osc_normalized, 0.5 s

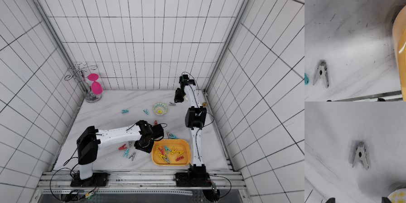R 556 -259 94, 28 23 -93, -95 23 -22, 47. L 150 -13 94, -1 6 -100, -30 -95 -6, 42. Camera -134 -63 887, 64 0 -77, 0 -100 0

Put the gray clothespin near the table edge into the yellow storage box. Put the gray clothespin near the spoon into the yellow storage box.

[0.027, 0.007, -0.074, 0.002, -0.001, -0.006, -0.02, -0.053, 0.294, -0.037, -0.014, 0.015, -0.185, 0.07]
